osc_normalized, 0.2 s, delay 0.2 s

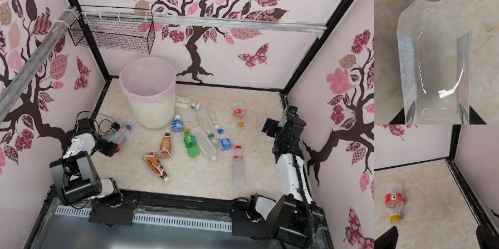R 349 -397 208, 84 -22 -49, -25 -97 0, 89. L 233 376 53, 34 -13 -93, -42 -91 -2, 51. Camera -156 -14 935, 54 3 -84, 9 -100 2

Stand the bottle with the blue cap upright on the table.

[0.000, 0.000, 0.000, 0.000, 0.000, 0.000, -1.00, -0.028, 0.019, -0.031, 0.004, 0.004, 0.002, 0.61]
